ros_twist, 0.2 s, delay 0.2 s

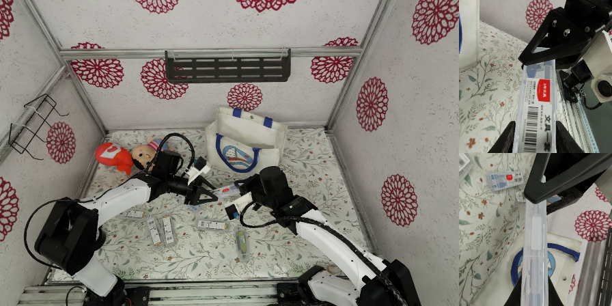R 291 -92 205, 61 61 -51, 39 32 86, 17. L 273 -6 184, -12 -94 -32, -89 -4 45, 39. Camera -128 -56 892, 63 -1 -77, -2 -100 -1

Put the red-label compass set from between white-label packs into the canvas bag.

right_twist: {linear: {x: 0.002, y: 0.002, z: 0.002}, angular: {x: -0.03, y: 0.00, z: 0.00}}
right_gripper: {position: 0.011}
left_twist: {linear: {x: 0.000, y: 0.000, z: 0.000}, angular: {x: 0.00, y: 0.00, z: 0.00}}
left_gripper: {position: 0.000}
